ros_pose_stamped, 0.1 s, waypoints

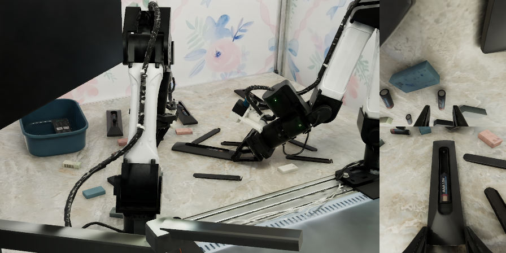R 215 -59 15, 59 52 -62, 66 -75 0, 43. L 320 143 34, -14 24 -96, -83 -56 -1, 23. Camera -829 658 639, 80 -44 -40, -48 -88 1
right_pose: {position: {x: 0.2155, y: -0.0590, z: 0.0155}, orientation: {x: -0.841, y: -0.318, z: -0.409, w: 0.155}}
right_gripper: {position: 0.0433}
left_pose: {position: {x: 0.3196, y: 0.1428, z: 0.0337}, orientation: {x: -0.875, y: 0.463, z: 0.120, w: 0.072}}
left_gripper: {position: 0.0231}

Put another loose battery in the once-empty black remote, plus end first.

right_pose: {position: {x: 0.2155, y: -0.0590, z: 0.0155}, orientation: {x: -0.841, y: -0.317, z: -0.410, w: 0.154}}
right_gripper: {position: 0.0326}
left_pose: {position: {x: 0.3206, y: 0.1422, z: 0.0183}, orientation: {x: -0.876, y: 0.463, z: 0.120, w: 0.068}}
left_gripper: {position: 0.0238}
